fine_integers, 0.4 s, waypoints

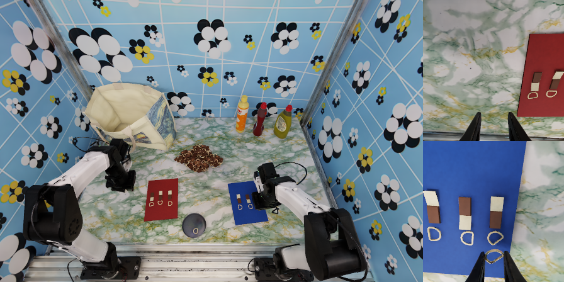R 232 -257 40, 17 6 -98, 18 -98 -3, 20. L 273 296 94, -1 0 -100, 10 -100 0, 31. Camera -120 -60 886, 63 1 -77, 1 -100 -1
23202,-25664,4009,-30715,-2802,-2653,1983,27262,29551,9390,-31373,-1520,139,3094

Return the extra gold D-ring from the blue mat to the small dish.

23082,-25756,4814,-30717,-2824,-2601,812,27282,29617,9331,-31350,-1504,190,3200
